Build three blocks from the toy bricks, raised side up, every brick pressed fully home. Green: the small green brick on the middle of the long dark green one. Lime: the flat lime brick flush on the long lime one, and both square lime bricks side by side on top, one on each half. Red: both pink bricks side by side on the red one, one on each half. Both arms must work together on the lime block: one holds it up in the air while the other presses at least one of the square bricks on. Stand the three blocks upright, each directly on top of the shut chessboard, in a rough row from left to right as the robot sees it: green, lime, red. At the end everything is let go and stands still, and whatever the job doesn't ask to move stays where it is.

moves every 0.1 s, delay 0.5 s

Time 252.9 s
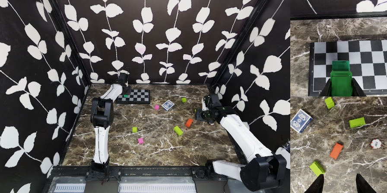C550 R591683363502590544598507481052 L467703425502584554600498498031

L493503509505500500490
L494506506504500500490
L495509504
L495510503
L494509503
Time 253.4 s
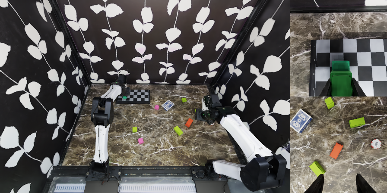C550 R591683363502590544598507481052 L465708425502585553600499499031

L495507504
L494505504
L494504503
L494504503
L494504502
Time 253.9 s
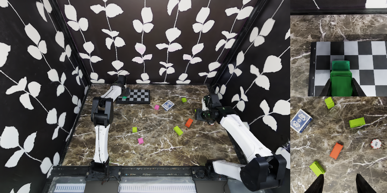C550 R591683363502590544598507481052 L465710426502584554600498499031

L494504502
L495503501
L496503500
L498503498
L498503497
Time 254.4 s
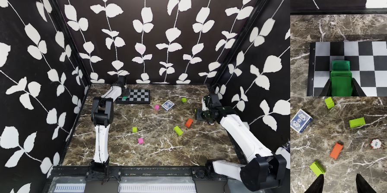C550 R591683363502590544598507481052 L465710427502584555600498499031

L499503497
L499503497
L499503497
L499503497
L499503497
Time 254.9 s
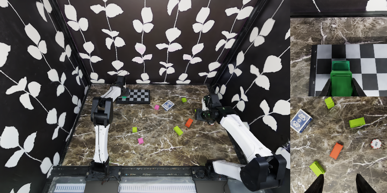C550 R591683363502590544598507481052 L464710428502582557600498499031

L499503497
L499503497
L499503497
L500503497
L500503497
L499503497
L499503497
L499503497
L500502497
R488502496499498500508 L500502498499500500522
R476505493498496499508 L500502498499500500522
R464508489497494499505 L500501499499500500517
R460511487497495499500 L503491508504500500500
R462512486496497499500 L505486513506501499500
R463511487496498499500 L504482513507501499500
R464510488496499499500 L504479513507501499500
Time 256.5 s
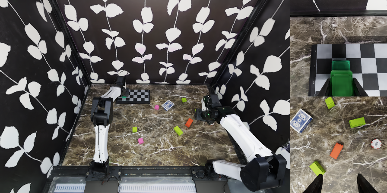C550 R588683362501590544598507484059 L463713425502585553600499499051

R463509488497499499500 L504479510506501500500
R462507489498498499500 L504476508504501500500
R461504491499498499500 L504472507504501500500
R460502492499498500500 L503469506503501500500
R459501494500498500500 L502466503
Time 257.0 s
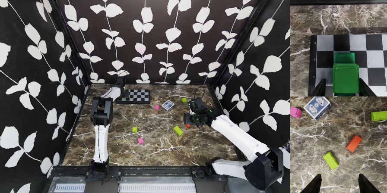C550 R570688356498592539600504495060 L463713425502585552600499499051

R459501493500498500500 L502462501
R459502493499498500500 L503458500
R458501493499498500500 L503466498
R458502492499498500500 L502476497
R458502491499497500500 L502483496
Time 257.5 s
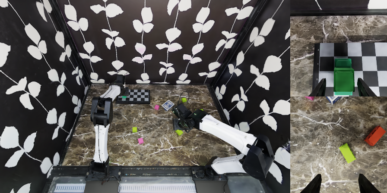C550 R553693350497594534600501504060 L463708427502584554600498499051

R458503491498497500500 L502483498
R458504491498497500500 L503482500503500500500
R458504491498496499500 L503481501504500500500
R458505489498496499500 L502481502504500500500
R458505488497496499500 L501481502504500499500
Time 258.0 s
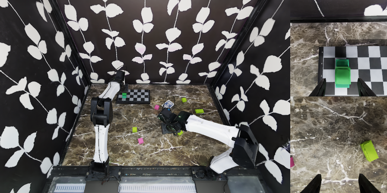C550 R535697346496595530599500511060 L463702427502585553600499499051

R459506488497496499500 L501484502504500500500
R459509487497495499500 L501491502
R460512486496495499500
R464513486496495499500 L501504501
R473510489496497499500 L501504501
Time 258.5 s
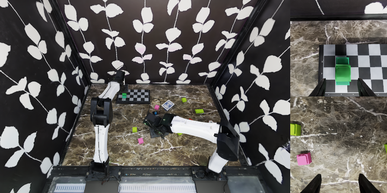C550 R518700342496596528598499519060 L463700427502585553600499499051

R483512492496497499500 L500504501
R489514494496498500500 L499504501
R491516495497498500500 L499504501
R491516495497498500500 L499505500
R491515495498498500500 L499505500
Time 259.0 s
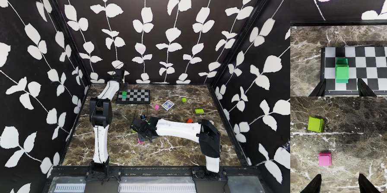C550 R502706338495597525597498526060 L463696427502583555600498499051

R492514494498497500500 L499505499
R493513494498497500500 L499505499
R494513494498497500500 L499505499
R495515494497497499500 L500505499
R496515494497497499500 L500505499
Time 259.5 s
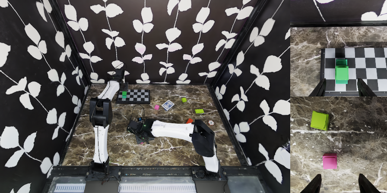C550 R500711337496597523596498527060 L463696428502583556600499499051

R497512494498497499500 L500505499
R498509494498498499500 L500505499
R498506495 L500505499
R499506495 L499505499
R499506495 L499505499
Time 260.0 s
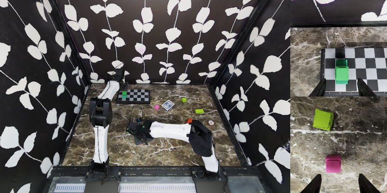C550 R498714337495597522596499528060 L463696428502583556600499499051

R499506495 L500505499
R499505496 L500504499
R499503497 L500503500
R499501498 L500502500
hold
hold
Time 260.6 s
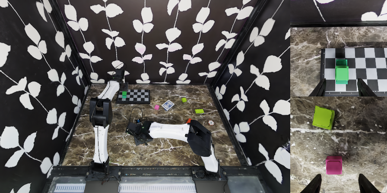C550 R498715336495597522596499528060 L463696427502583556600499499051

hold
hold
hold
R497505502
R495509503
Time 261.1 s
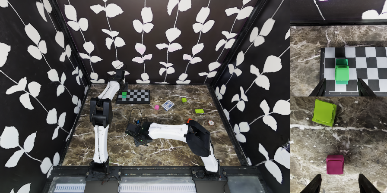C550 R497716335495598520596498529060 L463697427502583555600499499051

R494512504
R493507504
R492504504501501503500
R492502505501501504500
R492504505501501503500
R494506504
R496507503
R496505503
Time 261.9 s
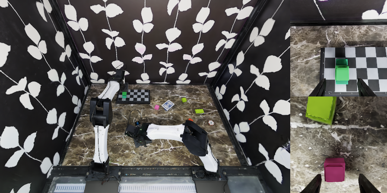C550 R497721335497598520595497530060 L463697427502583555600499499051

R497502503
R498501503
R499501502
R499501502
R500501502
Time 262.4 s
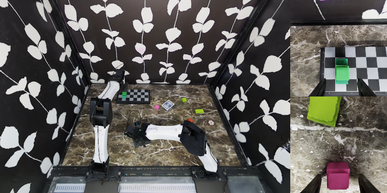C550 R496723336496598520595498530060 L463697427502584555600499499051

R500501502
hold
hold
hold
hold
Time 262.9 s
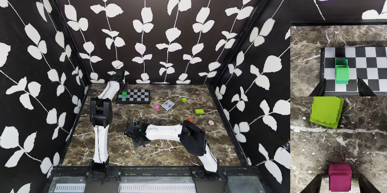C550 R495723336495598520595499530060 L463697427502583555600499499051

R501501500500501500460
R501501500500500500460
R501501500500500500475
R501501499500500500487
R501501499500500500487
R501501499500500500487
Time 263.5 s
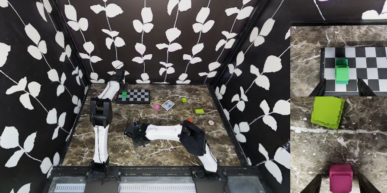C550 R495723336495598521596499530042 L463697427502583555600499499051

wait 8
R502491500
R502481500
R514467504500506500490
R525453509500512500490
R535452515501515501490
R540455520502517503490
R544466519502516503490
R534478512502511501490
